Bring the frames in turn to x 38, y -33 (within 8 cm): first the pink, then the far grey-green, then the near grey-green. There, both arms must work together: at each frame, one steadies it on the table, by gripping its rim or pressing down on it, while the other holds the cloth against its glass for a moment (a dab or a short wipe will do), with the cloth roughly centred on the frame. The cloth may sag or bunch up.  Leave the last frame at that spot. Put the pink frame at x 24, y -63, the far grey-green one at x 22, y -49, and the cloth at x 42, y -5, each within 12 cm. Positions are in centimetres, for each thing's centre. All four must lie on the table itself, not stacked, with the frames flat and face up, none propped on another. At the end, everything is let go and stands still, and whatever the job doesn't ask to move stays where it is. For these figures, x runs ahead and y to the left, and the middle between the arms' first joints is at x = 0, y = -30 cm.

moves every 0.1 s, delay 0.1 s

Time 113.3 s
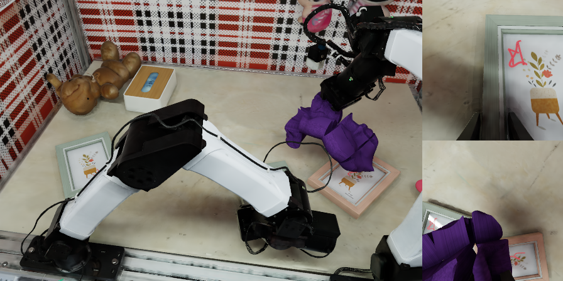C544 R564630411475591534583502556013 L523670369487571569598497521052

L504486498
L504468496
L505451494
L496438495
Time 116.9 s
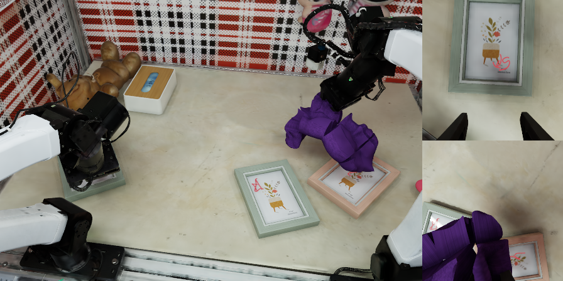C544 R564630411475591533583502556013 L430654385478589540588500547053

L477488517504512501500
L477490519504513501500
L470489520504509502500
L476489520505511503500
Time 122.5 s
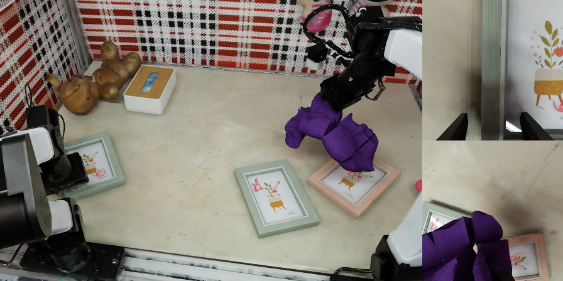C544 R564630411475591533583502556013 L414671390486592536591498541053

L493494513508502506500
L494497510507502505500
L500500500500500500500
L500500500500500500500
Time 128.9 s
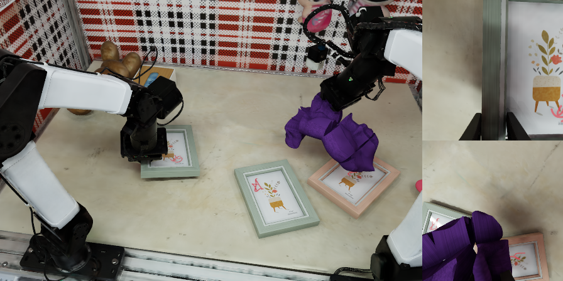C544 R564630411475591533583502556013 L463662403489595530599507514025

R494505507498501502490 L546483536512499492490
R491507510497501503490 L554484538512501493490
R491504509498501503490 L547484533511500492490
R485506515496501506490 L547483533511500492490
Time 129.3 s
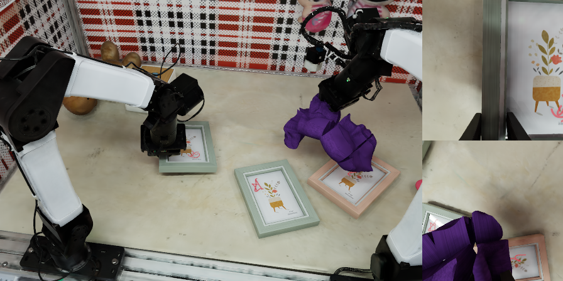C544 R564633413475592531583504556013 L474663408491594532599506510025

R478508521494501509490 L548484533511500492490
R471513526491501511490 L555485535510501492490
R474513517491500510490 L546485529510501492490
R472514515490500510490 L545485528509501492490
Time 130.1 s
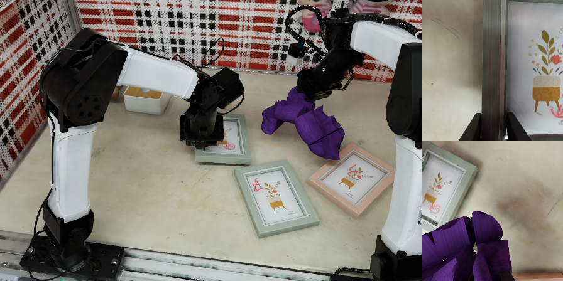C544 R553642432462590521582523552013 L497664418495594534600504501025

R468514512487500512490 L531495520507500493490
R465516517486500513490 L533499520507500493490
R470515510487500511490 L531497519507500493490
R472516501487500510490 L525502516507499493490
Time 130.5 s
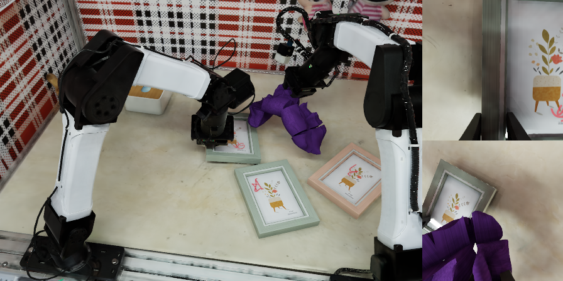C544 R546647441453587515580534550013 L502666420496594535600504500025

R473514496488500508490 L519504513506499494490
R473511497490500508490 L515506512506499494490
R474511498491499507490 L513507511505499495490
R478511496491499506490 L511508509505499495490
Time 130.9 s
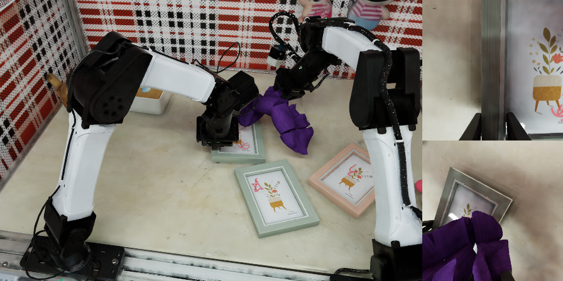C544 R540651443449585511578541547013 L504668422498593537600502500025

R483508494492500505490 L510507508504499496490
R485507491493500504490 L508508507504499497490
R485507490494500503490 L507508506503499498490
R483508490494499503490 L507509505503499498490
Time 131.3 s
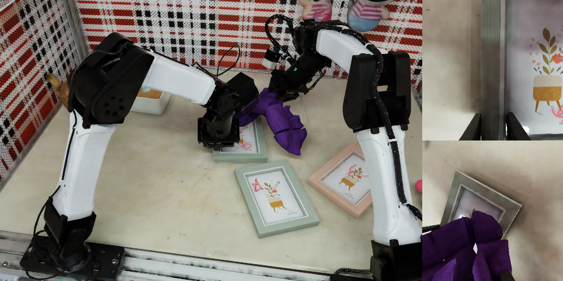C544 R538652444447584509577544546013 L505669423500592538600500500024

R483510490494499502490 L506510504502499498490
R483513490494499502490 L504511504
R486513491495499502490 L504510503
R488511492495499502490 L503510502
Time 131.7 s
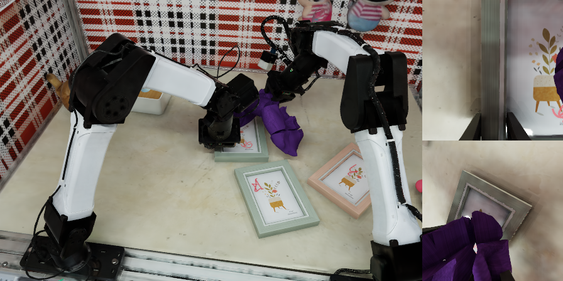C544 R535653444447584508577544546013 L506670423501592539600498500024

R491511491495500502490 L503509502
R492509491495500502490 L502508502
R492509491495499502490 L502508502
R492506491495499502490 L502508501
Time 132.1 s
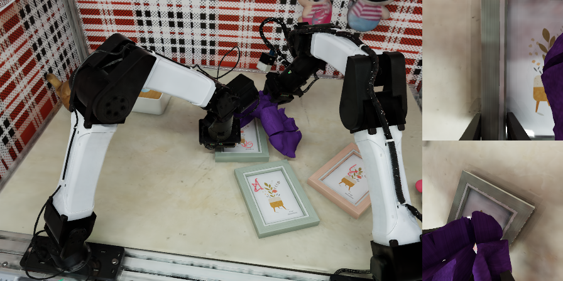C544 R535654443447584508577545545013 L506670423502592540600498500024

R492505492495499502490 L502508501
R492505492495499502490 L502508501
R492505492496499502490 L502508501
R491505493496499502490 L502508501
R491504493496499502490 L502508501
R492504492496499502490 L502508501
R492504492496499502490 L501508501
R492504492496499502490 L502508501
R492505492496499502490 L502508501
R492504492496499502490 L501508501
R492505492496499502490 L501508501
R493505492496499502490 L502508501
R493505493496499501490 L502508501
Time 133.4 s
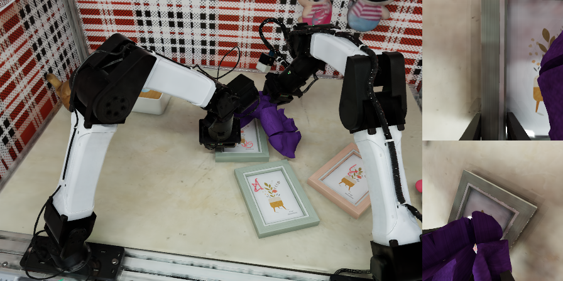C544 R535654443446584507577545546013 L506670423502592540600498500024

R494505493496500501490 L502508501
R494505493496500501490 L502508501
R494505493496499501490 L501508501
R494505493496499501490 L501508501
R495505493496499501490 L502508501
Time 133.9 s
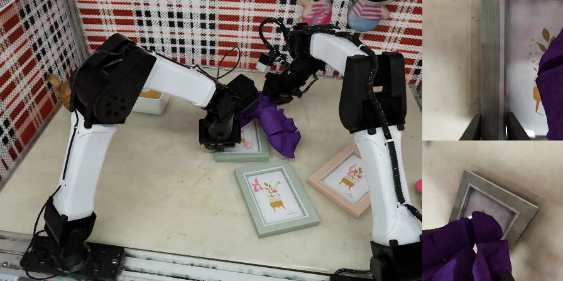C544 R534654443446584507577546545013 L506670423502592540600498500024

R494505494496499501490 L501508501
R494505494497499501490 L501508501
R494505494497499501490 L501508501
R494503494497499501490 L501508501
R495504494497499501490 L501508501
R494505493497499501490 L501508501
R493506494497499501490 L501508501
R491509493496499501490 L502508501
R490511492496499501490 L501508501
R490512492496499501490 L501508501
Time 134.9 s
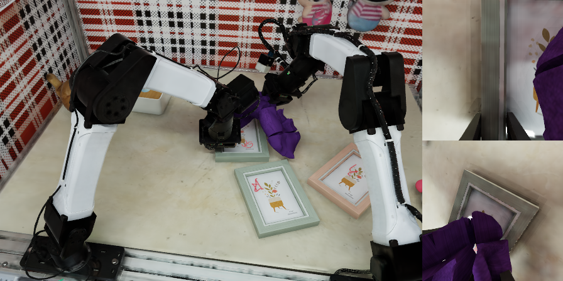C544 R534655443446584507576546546013 L506670423502592540600498500024

R490514492496500501490 L502508501
R490514493496500501490 L501508501
R490513493497500501490 L501508501
R490512494 L501508501
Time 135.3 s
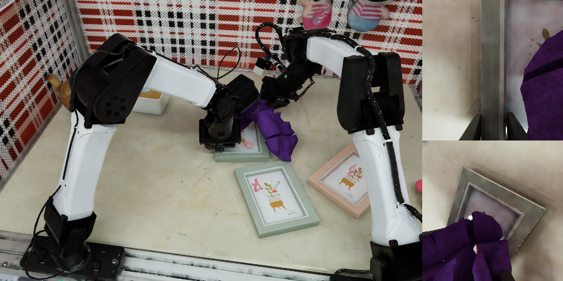C544 R532657443446584506576546545013 L506670423502592540600498500024

R490513493 L501508501
R490511494 L501508501
R490510494 L501508501
R490510494 L501508501
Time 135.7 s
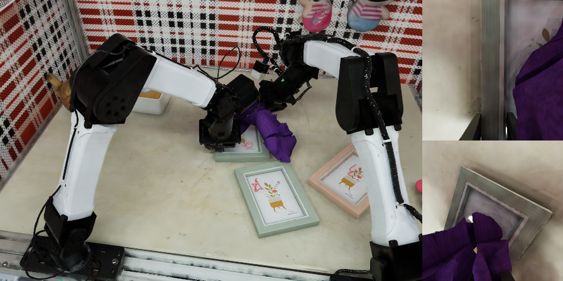C544 R531660442446584506576546545013 L506670423502592540600498500024

R491511494 L501508501
R491512493 L502508501
R490513493 L501508501
R490513493497499500490 L501508501
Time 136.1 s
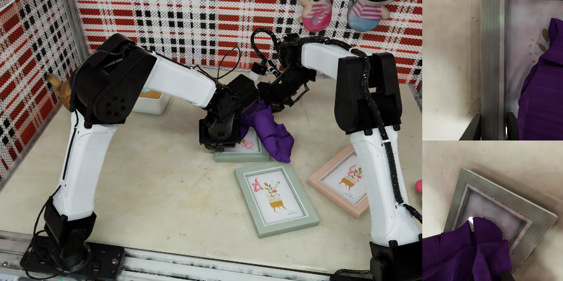C544 R530661442445583507577547544013 L506670423502592540600498500024

R489513492497499500490 L501508501
R489516491497499500490 L502508501
R489517490496499500490 L502508501
R490518489496499499490 L501508501
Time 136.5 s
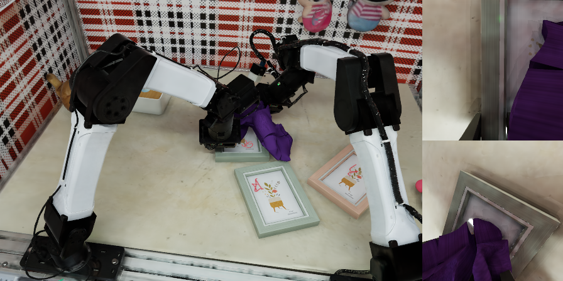C544 R528662443444583508576547545013 L506670423501592540600498500024

R491519488496498499490 L501508501
R492520487495498499490 L501508501
R494522486495498498490 L502508501
R495524485494498498490 L501508501
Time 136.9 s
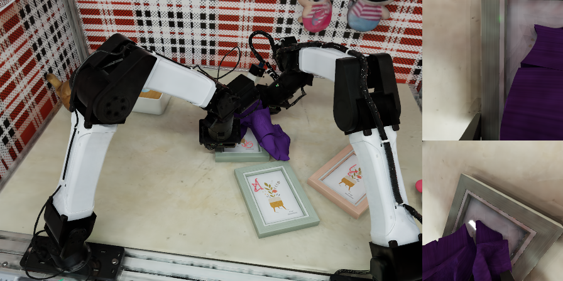C544 R527663444443582509576547545013 L506670423501592540600498500024

R495526485494498497490 L501508501
R500500500500500500490 L501508501
L501508501
L501508501
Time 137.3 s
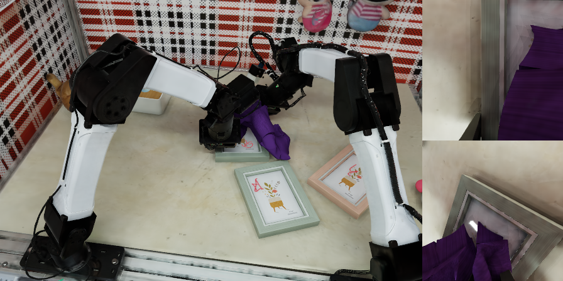C544 R527663444442581509575548546013 L506670423501592540600498500024

L501508501
R499502499 L501508501
R498503499 L501508501
R498503499 L501508501
R498503499 L501508501
R498503499 L501508501
R498503499 L501508501
R498503499 L501508501
R498503499 L501508501
R499503499 L501508501
R499503499 L501508501
R499503499 L501508501
R499503499 L501508501
R499503500 L501508501
R499503499 L501508501
R499503499 L501508501
R499503499 L501508501
R499503499 L501508501
R499503499 L501508501
R499503499 L501508501
R499503499 L501508501
R499503499 L501508501
R499502499 L501508501
R500502499 L502508501
R500502499 L501508501
R500502499 L501508501
R500502499 L501508501
R500502499 L501508501
R500502499 L501508501
R500502499 L501508501
R500502499 L501508501
R500502499 L501507501
R501496500 L501505501500499500530
R503489501 L502503501500499500530
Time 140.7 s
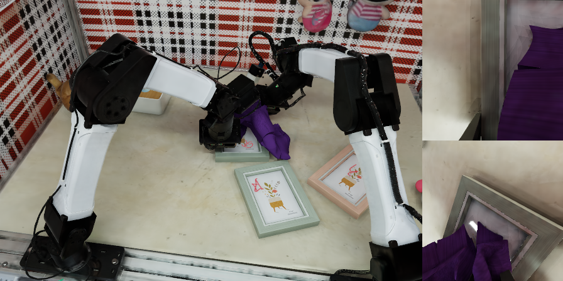C544 R527663444443581510575548546013 L506671423501592540600499500028

R506473504 L502491498500499500525
R507459505 L508480494499500497500
R496455501503500499490 L505463488499500496500
R485458494506501498490 L503446484500499495500
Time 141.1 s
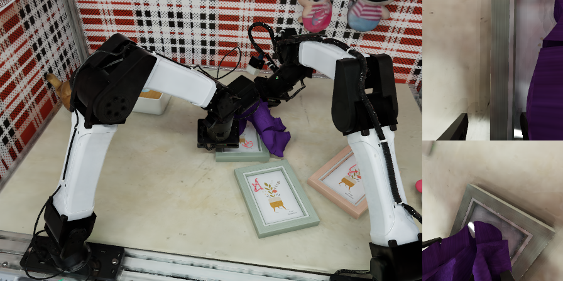C544 R527655448444582514576544547013 L504670422496592539600504501052

R473471486509502497490 L491442486502497494500
R463470485513503497490 L483443490504496492500
R460463494519504498490 L475453492504495493500
R462459503523505499490 L467466492503494495500
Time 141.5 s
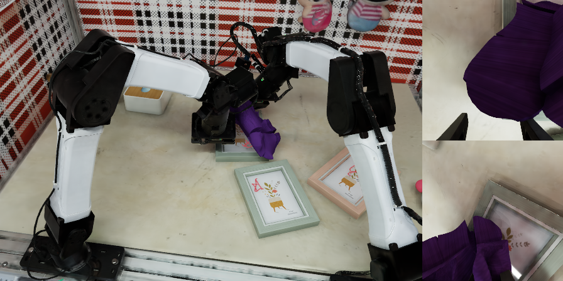C544 R515655440450585516578536551013 L498659415496593537600504501052

R465464505523505500490 L463472496504492495500
R467468505522506500490 L461472498505492494500
R477471507518505501490 L475473502506494492500
R476470507518505500490 L476471504507494492500
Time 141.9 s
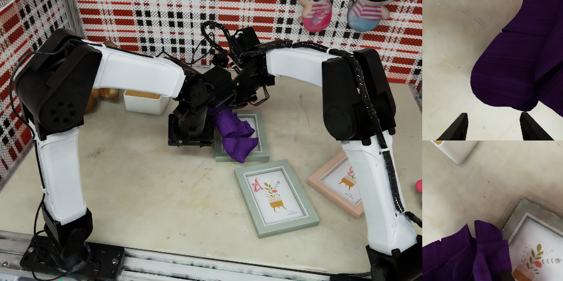C544 R501652438452582531579525556013 L483657410490593534599508507052

R476472506518504500490 L476470505508494491500
R471474502519504499490 L470470503508494492500
R478476501516503499490 L478470505508496492500
R478477501516503498490 L479470506509496492500
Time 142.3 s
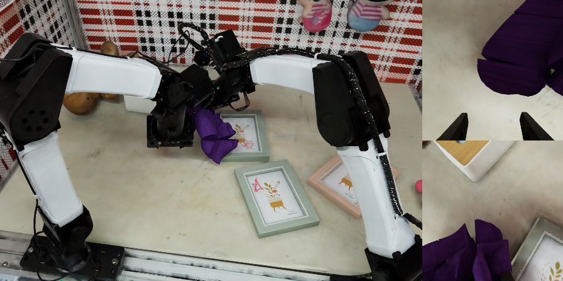C544 R490648438453577544580515558013 L471655406486594532599510512052

R478481501516503497490 L479469507510496491500
R473484498518503496490 L472468506511495491500
R480488498514502496490 L480469508511496491500
R482495499513502495490 L480470509511496491500
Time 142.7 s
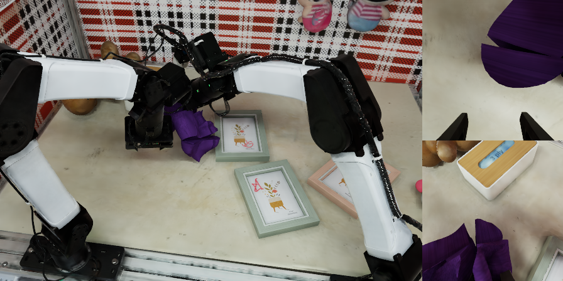C544 R479642436453568556580506560013 L459653403484594530598511517052

R483502500512502494490 L480470510512496491500
R477505500513501494490 L472471507511496491500
R480500503511500497490 L477479502508498494500
R486497511511501499490 L475484498505499496500
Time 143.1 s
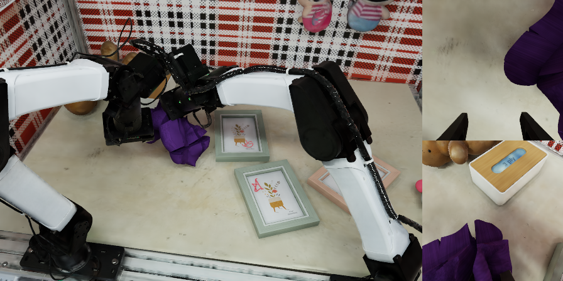C544 R471648432458568560579495561013 L450647404486592536597505525052

R491494519510502502490 L472485495504499497500
R491497523510502502490 L463484493503498497500
R494499521508502501490 L472484495504499497500
R496507518506501500490 L473484495504500498500
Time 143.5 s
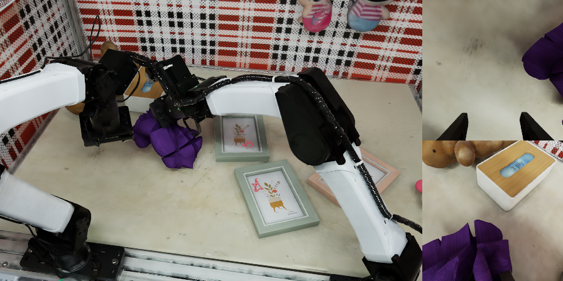C544 R467649435457563565579492560013 L439645401485592536595504530052

R498513517504501500490 L471486494504500498500
R497513519504501501490 L466485493504499498500
R498507518504501502490 L473485495505501498500
R498502518505501502490 L480486497504503498500
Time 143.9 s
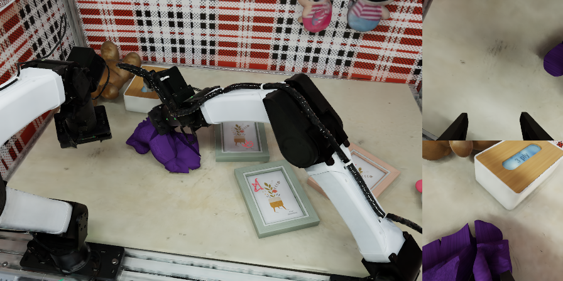C544 R465656436458563566579490560013 L427643398483592534594505535052

R500506516503501501490 L484488499504503498500
R500509516 L485488500505502499500
R502511515 L488486501506502499500
R504513514 L491486502507503499500
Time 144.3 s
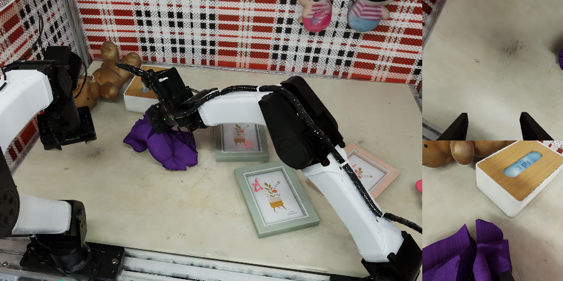C544 R463656438457560567579491560013 L421643396483593532593505536052

R506515512 L493487503507502499500
R507515512 L495487505507502499500
R507518512 L496487505507502499500
R507520512 L496487505507502499500
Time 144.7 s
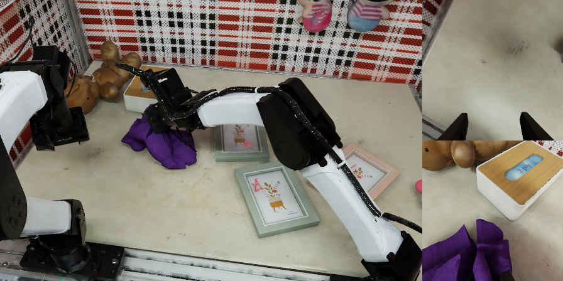C544 R462656439456559568579491560013 L419642395483593532593505535052

R507523512 L496487505507501499500
R508523511499501497490 L498487506507501499500
R509523510499501496490 L500487507508501499500
R510524509498501496490 L500486508508501499500
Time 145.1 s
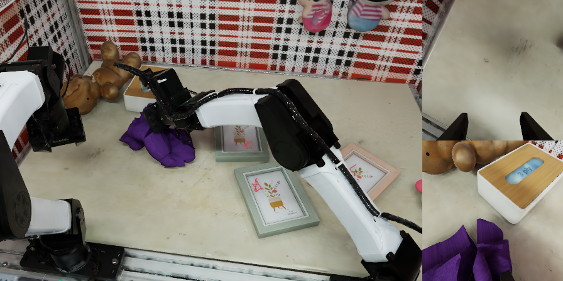C544 R461656440455557568580491560013 L418642395483594531593505535052

R511524509498501496490 L500486508508501499500
R511524509498501495490 L500486508508501499500
R511524508498501495490 L501486508508501499500
R511524508498501495490 L501486508508501500500
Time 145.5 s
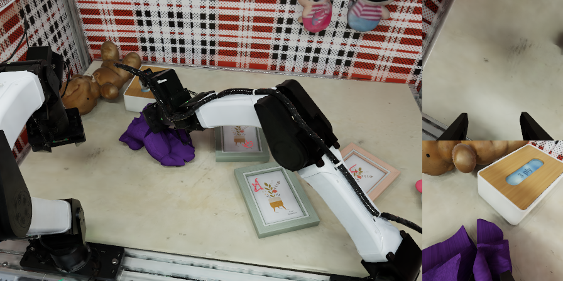C544 R461656440455557569580491560013 L418642395484594531594505535052

R512524508498501495490 L500486509508501500500
R512524508498501495490 L500486509508500500500
R512524508498501495490 L500486509508500500500
R512524508498501495490 L500486509508500500500
R512524508498501495490 L500486509508500500500
R512524508498501495490 L500486509508500500500
R512524507497501495490 L500486508508501500500
R512524507497501495490 L500488508507501500500
R512524508498501495490 L500491508506500499500
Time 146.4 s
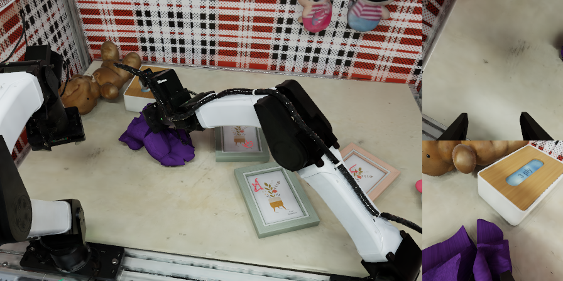C544 R461656440455557569580491560013 L418641395484592534594504535052

R512524508498501495490 L500493507504500499500
R512524508497501495490 L499494506504500500500
R512524507497501495490 L499494506503500500500
R512524507497501495490 L499494506503500500500
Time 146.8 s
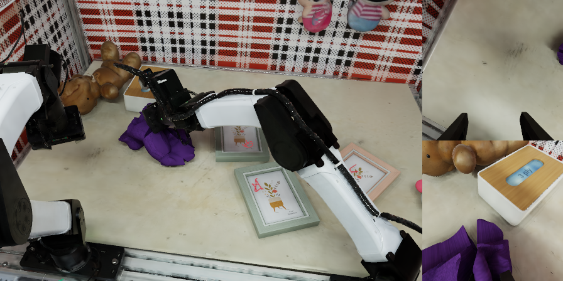C544 R461656440455557569580491560013 L418640395484592535594503535052

R512524507497501495490 L499494506503500500500
R512524507497501495490 L499494506503500500500
R512524507497501495490 L499494506503500500500
R512524508498501495490 L499495505
R512524507497501495490 L500497503
R512524507497501495490 L500499502
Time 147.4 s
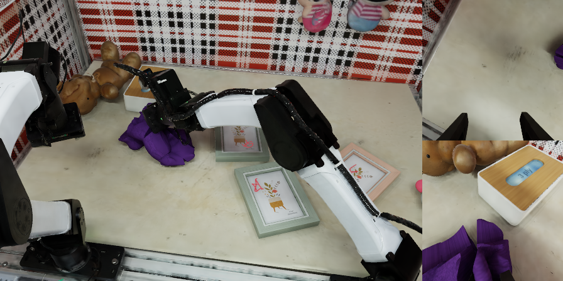C544 R461656440455557569580491560013 L418639396484591537594502535052

R512524508497501495490
R512524507497501495490
R512522508497501495540
R512521507497501495540
R512517507497501495540
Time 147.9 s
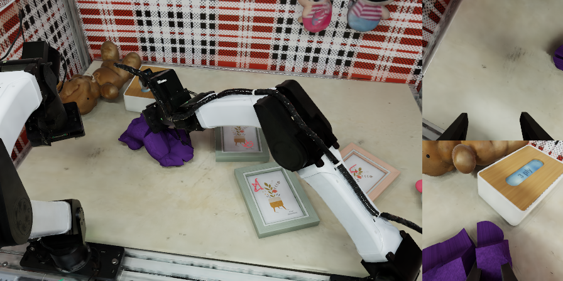C544 R461657441455557569580491559037 L418639397484591537594502535052

R512512506497501495520
R509509507496500495500
R507501510497499496500
R504493516497499497500
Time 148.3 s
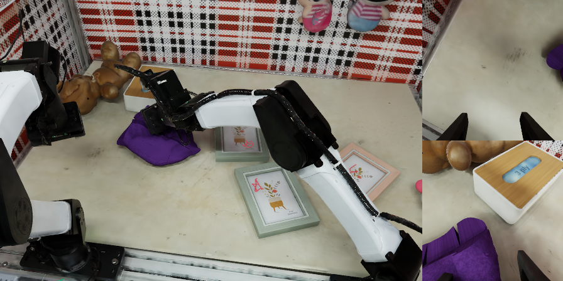C544 R462657441457558569580490559056 L418639397484591538594502535052

R503487521498499497500
R505475522
R510466520
R522456512
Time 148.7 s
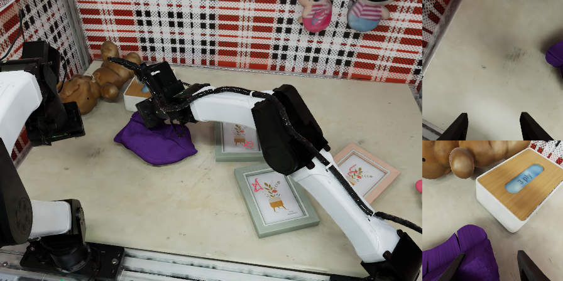C544 R459652444457560568579489560056 L418639397484591538594502535052

R529450505
R538448493
R543433485
R532433491503500504500
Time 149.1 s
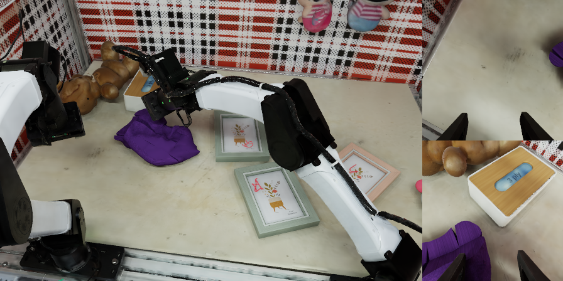C544 R467648441461566564579488560056 L418639397484591538594502535052

R523437498505500506500
R518453502505500505500
R517473502502500503500
R515478505502500503500
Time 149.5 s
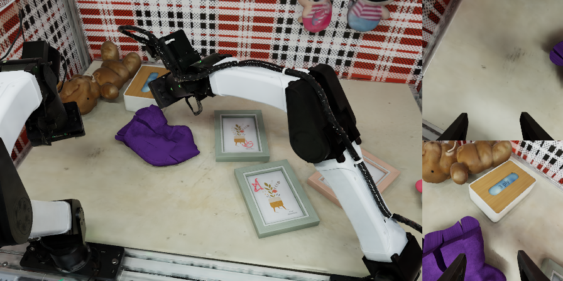C544 R471638438460564566579488560056 L418639397484591538594502535052

R511473507503500504500
R510469508504500504500
R510469508504500505500
R510468508504500505500
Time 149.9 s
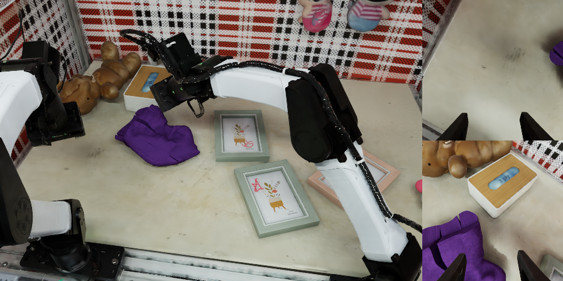C544 R471639438460565565579488561056 L418639397484591538594502535052

R510468508504500505500
R510468508504500505500
R510468508504500505500
R510468508504500505500
R510468508504500504500
R510468508504500504500
R509470507504501504500
R506475505503500504500
R505477504503500503500
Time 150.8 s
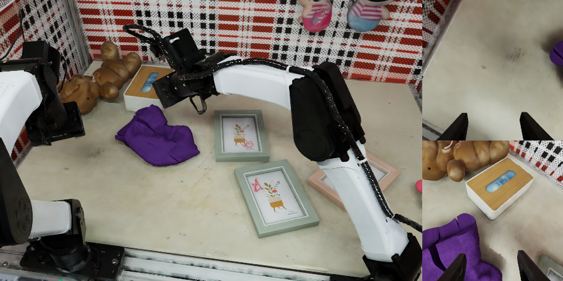C544 R472636439459564566579489560056 L418639397484591538594502535052

R505478504503500503500
R505478504503500503500
R505478504503500503500
R505478504503500503500
R505478504503500503500
R504480504503500503500
R504485503502500502500
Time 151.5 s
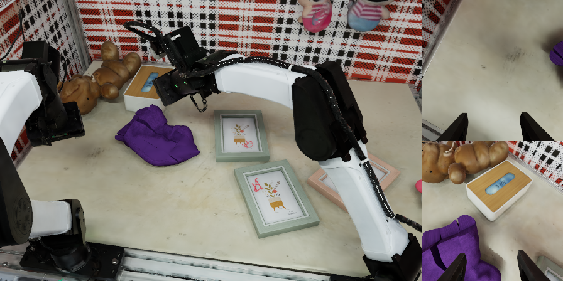C544 R473633440458562567579489560056 L418639397484591538594502535052

R501493502
hold
hold
hold
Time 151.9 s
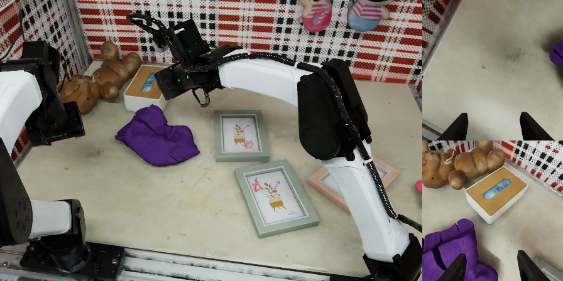C544 R474630440458561567579489560056 L418639397484591538594502535052

hold
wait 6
R500502501
R500503500
R500504500
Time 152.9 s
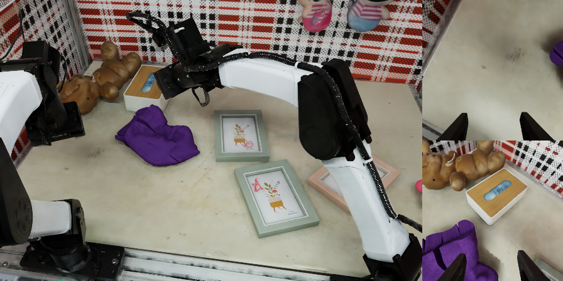C544 R474630440457560567579489560056 L418639397484591538594502535052

done
